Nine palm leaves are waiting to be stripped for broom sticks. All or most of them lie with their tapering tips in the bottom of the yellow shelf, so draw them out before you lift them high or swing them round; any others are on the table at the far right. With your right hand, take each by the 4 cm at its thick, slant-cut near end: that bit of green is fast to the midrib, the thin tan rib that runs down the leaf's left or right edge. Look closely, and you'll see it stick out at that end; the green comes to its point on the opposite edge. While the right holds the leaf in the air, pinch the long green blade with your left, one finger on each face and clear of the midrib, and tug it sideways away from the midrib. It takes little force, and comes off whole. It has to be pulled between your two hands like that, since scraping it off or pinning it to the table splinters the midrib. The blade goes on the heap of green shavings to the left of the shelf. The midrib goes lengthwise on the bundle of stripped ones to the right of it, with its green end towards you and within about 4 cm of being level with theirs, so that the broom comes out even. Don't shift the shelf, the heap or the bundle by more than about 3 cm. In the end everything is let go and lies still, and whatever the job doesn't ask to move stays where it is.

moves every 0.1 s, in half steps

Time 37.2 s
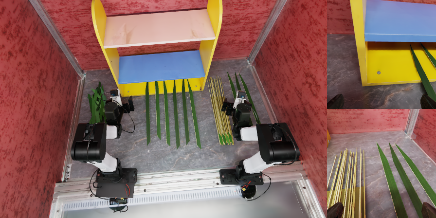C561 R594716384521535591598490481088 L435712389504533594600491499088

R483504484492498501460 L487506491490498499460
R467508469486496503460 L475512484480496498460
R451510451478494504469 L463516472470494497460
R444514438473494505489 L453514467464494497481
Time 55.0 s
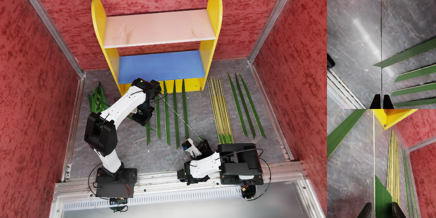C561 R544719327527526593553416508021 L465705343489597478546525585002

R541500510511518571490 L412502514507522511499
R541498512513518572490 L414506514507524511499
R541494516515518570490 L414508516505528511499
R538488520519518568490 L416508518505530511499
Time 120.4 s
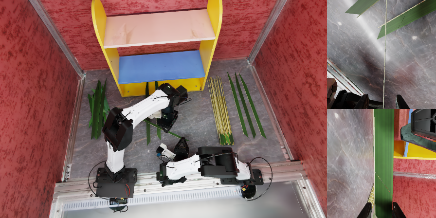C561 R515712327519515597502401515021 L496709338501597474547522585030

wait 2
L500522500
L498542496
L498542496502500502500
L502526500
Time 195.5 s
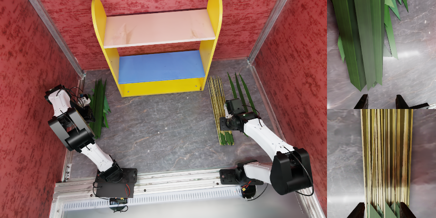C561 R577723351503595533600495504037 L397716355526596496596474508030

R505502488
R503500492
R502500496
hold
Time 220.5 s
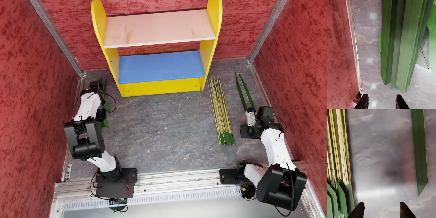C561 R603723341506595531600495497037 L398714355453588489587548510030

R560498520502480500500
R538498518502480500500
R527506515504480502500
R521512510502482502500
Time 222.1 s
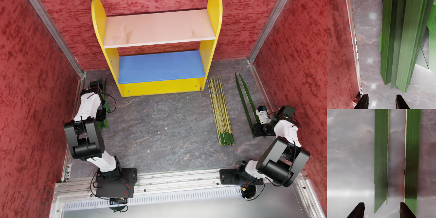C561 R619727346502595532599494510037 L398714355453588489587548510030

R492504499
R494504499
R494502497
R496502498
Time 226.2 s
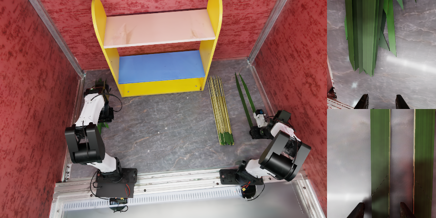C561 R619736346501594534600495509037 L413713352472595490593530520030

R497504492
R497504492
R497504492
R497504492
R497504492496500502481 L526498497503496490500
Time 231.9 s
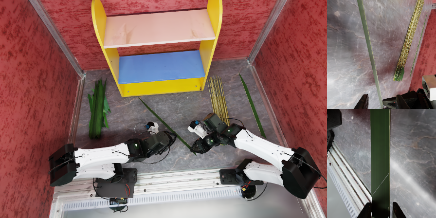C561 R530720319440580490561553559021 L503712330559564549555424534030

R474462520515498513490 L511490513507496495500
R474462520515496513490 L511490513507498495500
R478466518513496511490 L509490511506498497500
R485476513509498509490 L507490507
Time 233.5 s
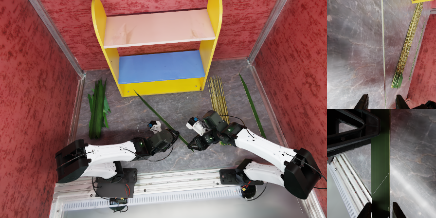C561 R527715322436577494557553563021 L506715334558563552552423535030

L508496501495500487500
L504496498495500489486
L502500498495500493486
L498502498494500495491
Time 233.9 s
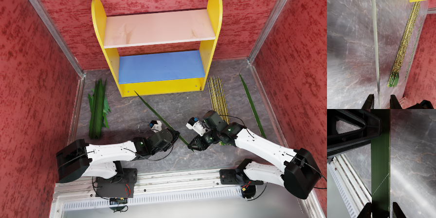C561 R527715322436577494557553563021 L507714334560561552549421536017

L498504498
L498502498
L498500498
L500498498500500498485
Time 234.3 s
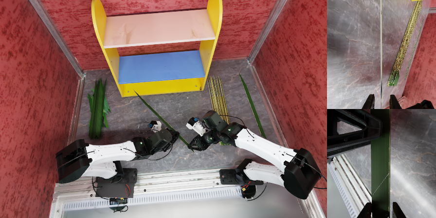C561 R527715322436577494558553563021 L507714334561561550548421538010

L500498500500500500485
hold
hold
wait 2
L493488493
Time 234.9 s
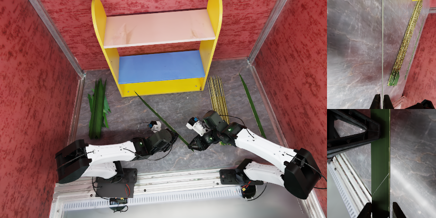C561 R527715322437577494558552563021 L507715334561561550548421538002

L484480482
L471468471
R502504500 L461462464
R504506500 L468478473
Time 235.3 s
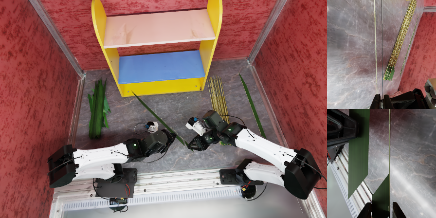C561 R526714322435576493556553564021 L504708330564558550545419537002

R504508502 L477500486501496508499
R504508502 L486516499499494510499
R504508500 L490516501499496510499
R502506500 L494514499499496508499
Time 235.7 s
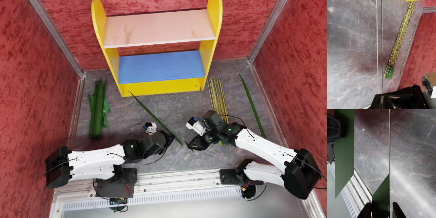C561 R526715322436576494556553563021 L502707329563559551546419537002

R502506498 L494512499499498506499
R502506498 L496508500
R502504498
R502504498
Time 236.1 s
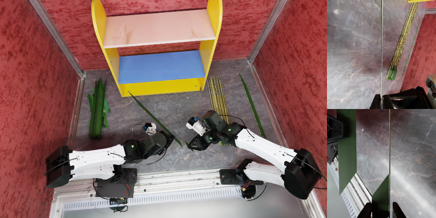C561 R526715322436577494557553563021 L501709329561561551548420538002

R502504498
R502504498
hold
hold
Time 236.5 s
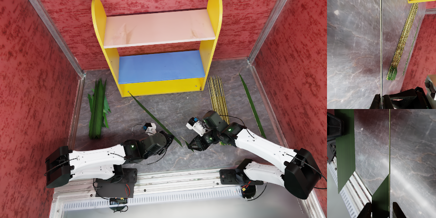C561 R527715322436577494557553563021 L501709329561561551548421538002

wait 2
R506496497510498505490 L486502501498498504499
R515490495517498510490 L470504503495496508499
R526478497532500519490 L443506507491494513499
R530462505546502527490 L425506509487494515499
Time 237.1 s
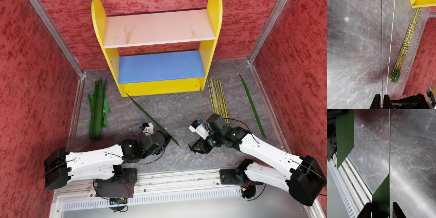C561 R530715319433574498555551566021 L496709330557564552549423541002

R536454518551506529490 L415510510482496518499
R538452526553508529490 L415516504482502522499
R543454534551512529490 L418518500480508524499
R545454535549514529490 L420518498480512522499
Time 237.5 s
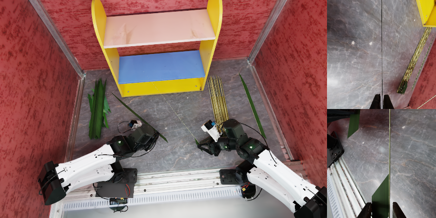C561 R539709322424562522555542572021 L482710334547573550552431550002

R547452535547516529490 L422514498480514522499
R547448535546516527490 L424514495480520520499
R551448535544518524490 L428512495480524520499
R555450537544518522490 L430510495480528520499
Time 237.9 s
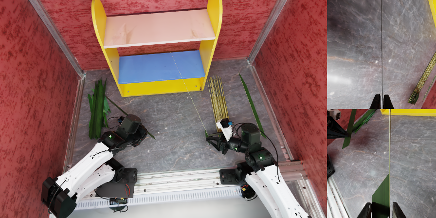C561 R550703329424545547563535569021 L467712338538582544558442557002

R559452536542520518490 L434508498480532518499
R559454536541520516490 L436508500482534518499
R534460519533510511490 L461508492487532511499
R536464520530512505490 L461504492487536509499
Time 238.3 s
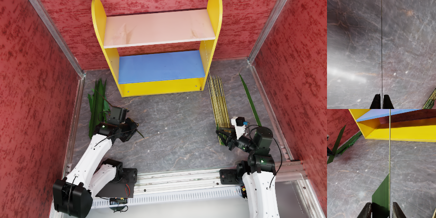C561 R561700335431532565573531561021 L454714340532589533567455559002

R544466524528516503490 L452500499489538509499
R546472527524518500490 L457496506491532507499
R548482525517522496490 L453498505493536509499
R548490523509524491490 L449500503491540509499
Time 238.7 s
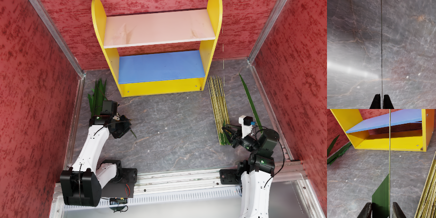C561 R568698338440527575579528554021 L446715343529592525575462554002

R542492520507522491490 L455494506493534505499
R546504521497526488490 L449498509493536505499
R548514519488530483490 L445502507493540505499
R541510516489524485490 L458500502496532502499
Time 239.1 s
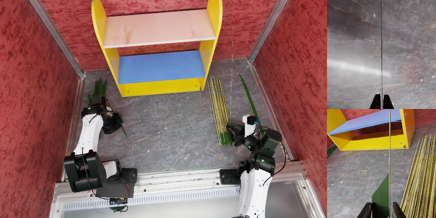C561 R575700341451531581587527542021 L436715346526595517583469547002

R539516510484526482490 L455502504496534502499
R537522508476526478490 L451502503496536502499
R534532503468528475490 L437504510496536502499
R530538499463526472490 L433508510496536500499
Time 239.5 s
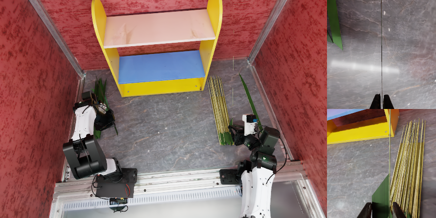C561 R579706341464548580593524527021 L424717350525596511589473536002

R531544495461528470490 L435510506496536500499
R531546493459530470490 L437510504496536500499
R529544491459528468490 L437512504496534500499
R529540493461528468490 L440512502496532500499
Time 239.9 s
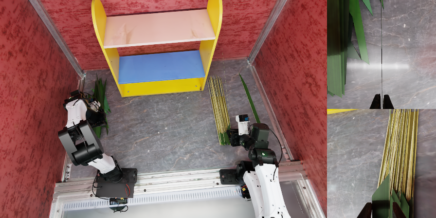C561 R579716339477570567597516517021 L412720353524597506594475524002

R530520497474526475490 L460508498496526498499
R526512499480524476490 L468508497496524496499
R522506500484520478490 L474506495496520496499
R512506501486514481490 L472506497497518494499
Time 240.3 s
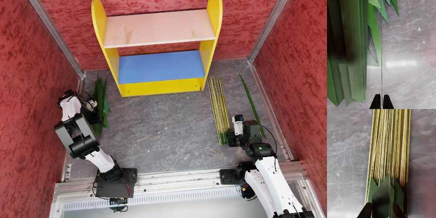C561 R580721337489582556599506510021 L405722355523597503596477515002

R514504503487514485490 L476506496497514494499
R512498505493514487490 L482506494497512494499
R509490509497512490490 L489504493497510494499
R505488509499508490490 L491502493497510494499
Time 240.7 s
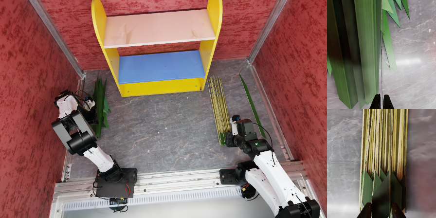C561 R580724336496587549600501507021 L401723356523597502597477510002

R505488509499508490490 L493502493497508494499
R503490508497508492490 L493502493497508492499
R503492508497508492490 L493504493495506491499
R503488510501508494490 L497502492495504491499
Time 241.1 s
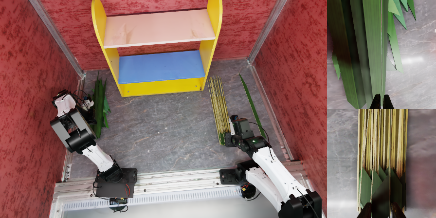C561 R580726335500590545600497506021 L398724357522597502597478507002

R505484511504506496490 L503500490495504491499
R505480513506506499490 L509498489497502492499
R503478512508504499490 L509496489497502492499
R503478512508504499490 L509498489497500492499
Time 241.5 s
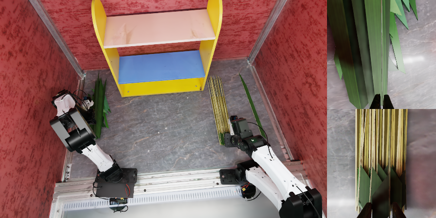C561 R581726335502590543600495505021 L398724357522597501597477506002

R503478512508504499490 L509498489497500492499
R501482512506502499490 L509498493497500492499
R501490508 L508498497499500494499
R500496502 L508498501
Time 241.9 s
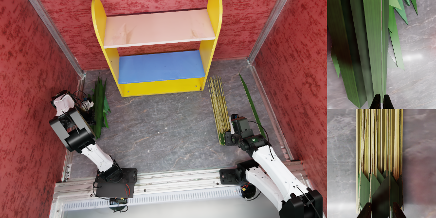C561 R581724336503589545600495504021 L398724355524597499597476506002

L506498501
L504498502
hold
hold
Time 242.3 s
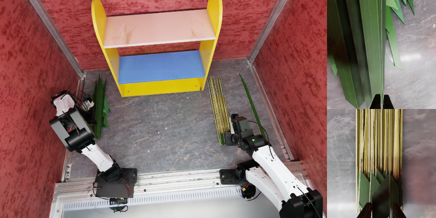C561 R581724336503589545600494504021 L399724356526597499596474506002

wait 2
R500512500490500501490 L500508500496500500499
R498522498480502500490 L500516500492500499499
R498526498476502500490 L500520500490500499499
R496526498478500502490 L500520498490500501499
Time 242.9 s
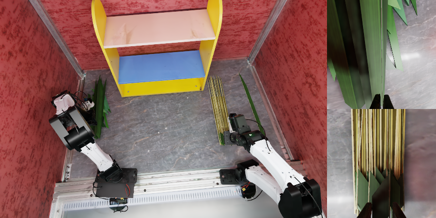C561 R581727336505593536600493504021 L399726356527596497596473507002

R496514498487500505518 L498512498492500501529
R496502500495500506518 L496506498494500503529
R496500500500498504515 L496504498496500504520
L498504496496500504500
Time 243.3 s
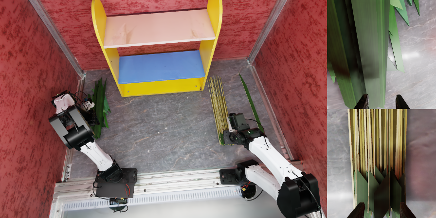C561 R581728336505594533600494504037 L398726356528596497596472507030

L498504496496500504500
L498504496496500504500
R498490498 L498474496
R498478498 L500444496
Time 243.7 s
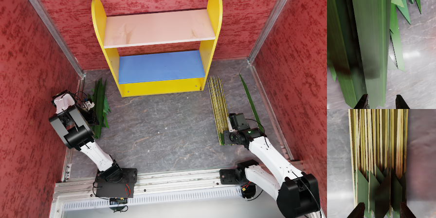C561 R580727336504594533600495504037 L398725356527596495596473507030

R500464498 L500416498
R500470498 L503426494
R524484498 L507450489
R546498500 L512472483
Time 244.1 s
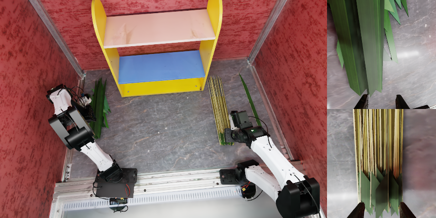C561 R582723337504594534600496502037 L397717357527596495596474508030

R570500507 L509482487
R575500511496490498500 L505484494
R567498513498486500500 L502484496
R565498516500480500500 L502484498
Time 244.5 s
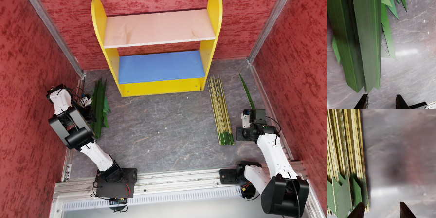C561 R595723338507595531600495495037 L398717356528596493596473508030

R564494520502478500500 L502486498
R572492525504478500500 L500490500
R550492523504480498500
R550494521506478499500
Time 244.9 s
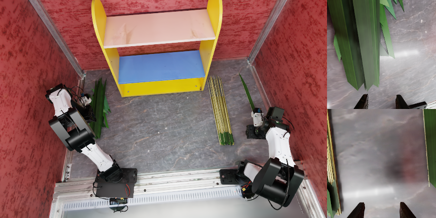C561 R609722340505595530600495498037 L398715355526596495596474508030

R556498522504478500500
R572500521504482500500
R558500522504482500500
R544506518504478500500
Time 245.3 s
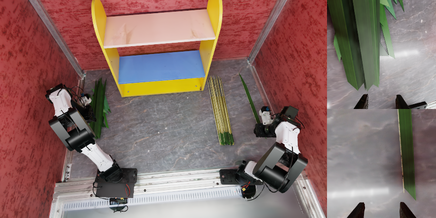C561 R620723342504595530600495502037 L398715355526596495596474508030

R535512515504480500500
R531518513504482500500
R527516513504484500500
R523512514504486500500
